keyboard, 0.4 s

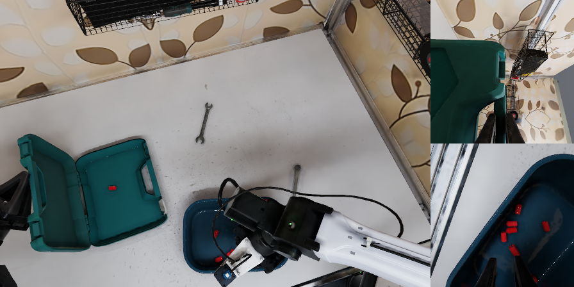R 66 679 16, -27 94 -21, -63 -1 78, 20. L -373 553 144, 43 -5 90, -6 -100 -2, 14. Camera 768, 0 93 37, 100 0 0

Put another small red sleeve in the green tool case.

R> a11 f21 w6 i1 j3 L> x14
